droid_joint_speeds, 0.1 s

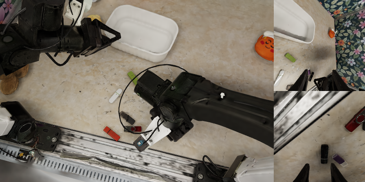R joints 64 84 51 -56 0 -79, 106 -101 60, -1 -2 -100, 61 79 -2, 36. L joints -31 55 41 -16 19 -57, 252 94 228, 53 -69 -49, -4 -60 80, 42. Camera -90 -55 733, 39 9 -92, 24 -97 0

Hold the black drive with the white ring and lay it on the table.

[-0.01, 0.06, -0.02, 0.07, 0.01, -0.02, 0.60, 0.00, 0.00, 0.00, 0.00, 0.00, 0.00, 0.54]
